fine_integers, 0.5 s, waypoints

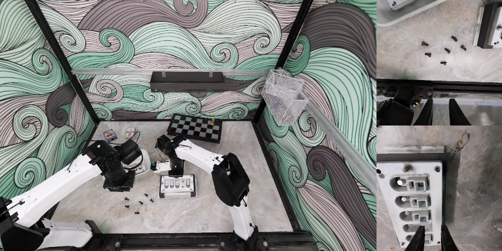R 270 -14 101, 2 4 -100, 100 1 2, 20. L 156 177 200, 0 1 -100, 4 -100 -1, 20. Camera -123 -65 854, 69 -1 -72, 0 -100 1
27021,-1371,10108,-22019,-22148,-665,2047,15598,17749,19983,-31321,-639,-23,2045

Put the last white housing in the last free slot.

34734,-5976,12336,-20465,-19808,-4307,2552,15585,17757,19977,-31320,-638,-22,2002
